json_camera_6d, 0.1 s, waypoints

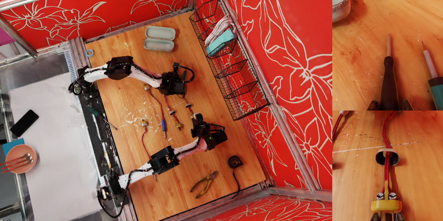R 158 53 1407, -30 -65 70, 94 -32 11, 18. L 53 -216 1492, 26 -59 76, 94 34 -6, 26. Camera 1400, 1 -26 -97
{"right": {"position": [0.158, 0.053, 1.407], "rotation": [-0.149, -0.687, -0.711, 0.942, -0.317, 0.108], "gripper": 0.018}, "left": {"position": [0.053, -0.216, 1.492], "rotation": [0.219, -0.733, -0.644, 0.940, 0.335, -0.063], "gripper": 0.026}}

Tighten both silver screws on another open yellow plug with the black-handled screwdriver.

{"right": {"position": [0.157, 0.054, 1.412], "rotation": [-0.139, -0.698, -0.702, 0.944, -0.307, 0.118], "gripper": 0.011}, "left": {"position": [0.053, -0.216, 1.494], "rotation": [0.225, -0.738, -0.637, 0.939, 0.338, -0.060], "gripper": 0.015}}
